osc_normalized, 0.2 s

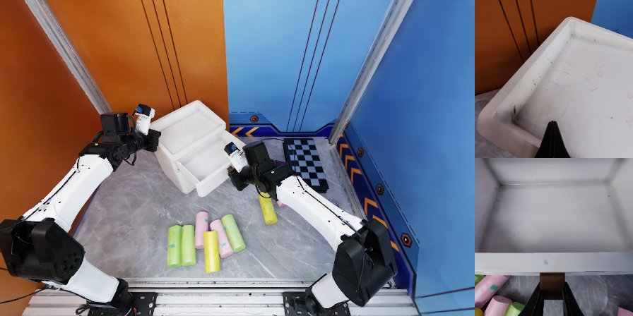R 372 -44 204, 53 54 -66, 71 -71 -1, 20. L 496 234 282, 83 -28 -48, -33 -94 -2, 0. Camera -58 -63 795, 65 0 -76, 0 -100 -1

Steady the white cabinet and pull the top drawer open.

[0.001, -0.020, 0.023, -0.003, -0.023, -0.024, 1.00, 0.000, 0.001, 0.002, 0.000, 0.000, 0.000, 0.99]
